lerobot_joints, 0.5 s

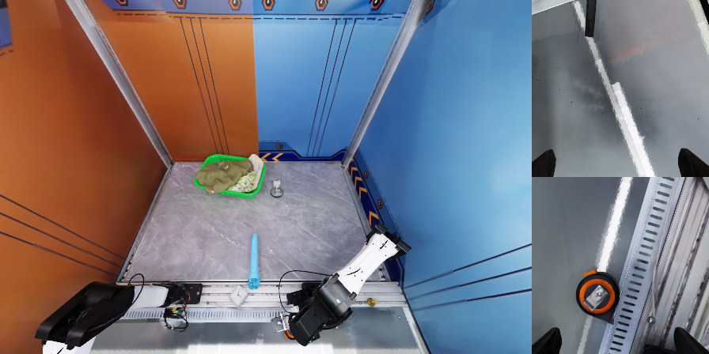R joints 127 47 37 -61 6 20, -86 -156 104, -9 32 -94, 96 28 0, 86. L joints 172 100 68 -67 23 103, -259 410 78, 20 39 -90, 94 -35 5, 91. Camera -128 -64 892, 65 0 -76, 0 -100 -1
{"right_j1.pos": 127.2, "right_j2.pos": 46.7, "right_j3.pos": 36.9, "right_j4.pos": -61.2, "right_j5.pos": 6.2, "right_j6.pos": 19.7, "right_grip.pos": 91, "left_j1.pos": 172.5, "left_j2.pos": 99.6, "left_j3.pos": 67.9, "left_j4.pos": -66.5, "left_j5.pos": 23.3, "left_j6.pos": 102.7, "left_grip.pos": 96}

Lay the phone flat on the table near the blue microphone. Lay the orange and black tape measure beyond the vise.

{"right_j1.pos": 137.8, "right_j2.pos": 49.1, "right_j3.pos": 35.2, "right_j4.pos": -58.8, "right_j5.pos": 8.5, "right_j6.pos": 28.3, "right_grip.pos": 91, "left_j1.pos": 167.8, "left_j2.pos": 135.9, "left_j3.pos": 113.5, "left_j4.pos": -80.4, "left_j5.pos": 30.4, "left_j6.pos": 113.4, "left_grip.pos": 97}
